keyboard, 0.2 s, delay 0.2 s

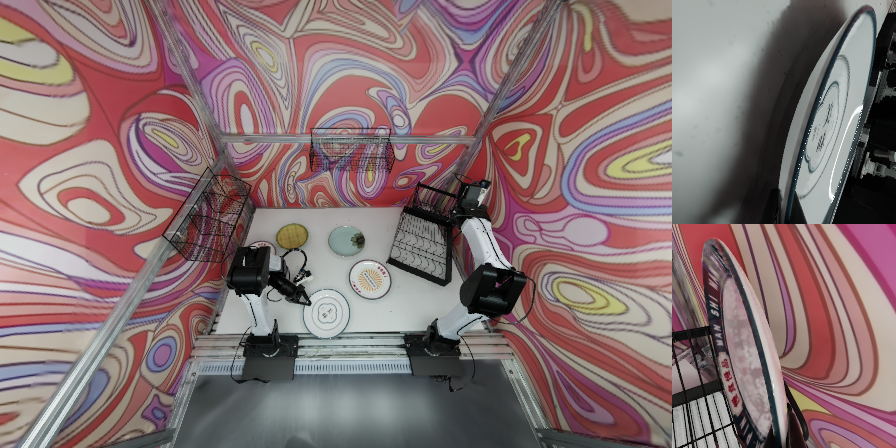R 569 575 564, 75 42 52, 62 -15 -77, 5. L -118 874 279, 75 56 -36, 50 -83 -23, 5. Camera 892, 0 77 64, 100 0 0

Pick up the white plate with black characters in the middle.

R> a1 f2 s5 k1 e1 z19 L> d7 r24 w15 i1 q3 j1 x5
